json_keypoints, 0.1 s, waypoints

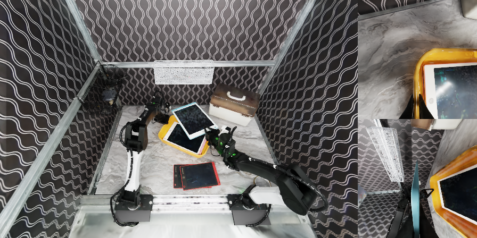R 350 -96 221, 91 39 -14, -12 -8 -99, 5. L 511 154 66, 22 -33 -92, -48 -86 20, 9. Camera -133 59 897, 63 0 -77, 0 -100 -1
{"right": {"points": [240.4, -142.2, 238.1, 351.1, -94.5, 233.2, 348.1, -96.6, 208.4]}, "left": {"points": [484.9, 193.4, 175.7, 504.2, 141.3, 68.3, 517.8, 165.9, 62.7]}}

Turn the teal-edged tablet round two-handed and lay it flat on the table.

{"right": {"points": [214.9, -77.1, 219.5, 334.5, -63.5, 215.9, 332.2, -63.7, 196.0]}, "left": {"points": [486.9, 194.2, 174.7, 509.9, 147.0, 66.3, 519.4, 164.3, 62.6]}}
